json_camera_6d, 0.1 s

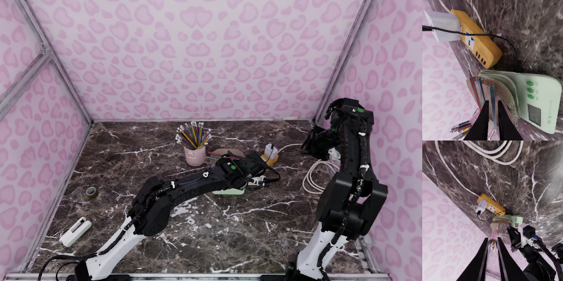R 322 34 837, -30 33 90, -30 86 -41, 16. L 103 121 944, 9 -1 100, -26 97 3, 16. Camera 886, -2 -64 -76
{"right": {"position": [0.322, 0.034, 0.837], "rotation": [0.906, 0.392, 0.160, -0.299, 0.860, -0.414], "gripper": 0.016}, "left": {"position": [0.103, 0.121, 0.944], "rotation": [0.962, 0.258, -0.088, -0.256, 0.966, 0.034], "gripper": 0.016}}

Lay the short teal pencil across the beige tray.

{"right": {"position": [0.322, 0.035, 0.837], "rotation": [0.906, 0.393, 0.160, -0.299, 0.859, -0.416], "gripper": 0.015}, "left": {"position": [0.098, 0.115, 0.889], "rotation": [0.962, 0.254, -0.097, -0.251, 0.967, 0.049], "gripper": 0.015}}
